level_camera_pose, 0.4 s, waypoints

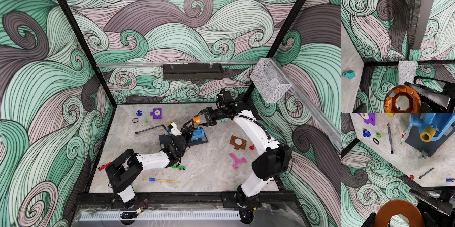R 144 635 474, -76 63 17, 27 55 -79, 49. L 105 648 456, 43 -4 90, -1 -100 -4, 60. Camera 905, -2 77 64, 100 2 0
R536659369424563517527555421049 L526662364543496590499400496060

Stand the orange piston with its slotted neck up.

R536659369424563517527555421043 L529660366544494589496400495060
